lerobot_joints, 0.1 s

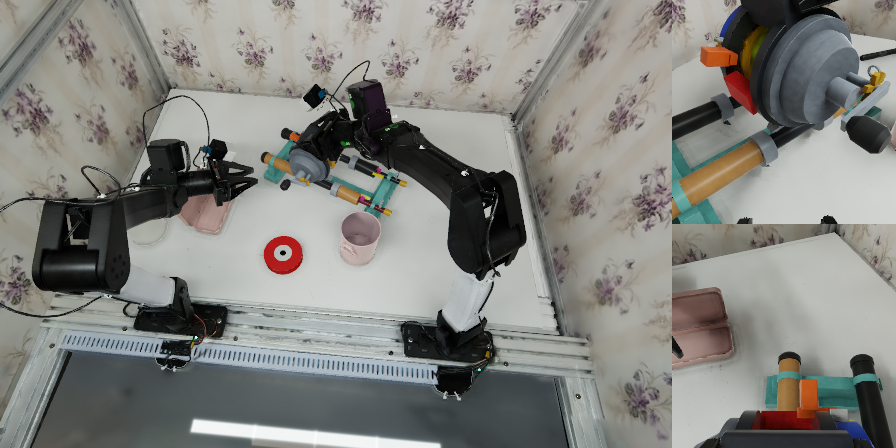R joints 32 106 84 -12 -30 -19, 390 52 224, 34 82 -47, 93 -37 2, 56. L joints 6 80 31 14 65 32, 314 186 152, 44 -86 -25, -89 -46 1, 29. Camera -188 -47 839, 50 3 -87, 9 -100 2
{"right_j1.pos": 32.3, "right_j2.pos": 106.0, "right_j3.pos": 84.2, "right_j4.pos": -12.2, "right_j5.pos": -29.9, "right_j6.pos": -19.4, "right_grip.pos": 67, "left_j1.pos": 6.5, "left_j2.pos": 80.2, "left_j3.pos": 31.1, "left_j4.pos": 14.1, "left_j5.pos": 65.1, "left_j6.pos": 31.5, "left_grip.pos": 34}

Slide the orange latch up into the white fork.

{"right_j1.pos": 31.5, "right_j2.pos": 107.0, "right_j3.pos": 82.8, "right_j4.pos": -11.2, "right_j5.pos": -30.4, "right_j6.pos": -19.2, "right_grip.pos": 52, "left_j1.pos": 6.5, "left_j2.pos": 80.2, "left_j3.pos": 31.1, "left_j4.pos": 14.1, "left_j5.pos": 65.1, "left_j6.pos": 31.5, "left_grip.pos": 33}
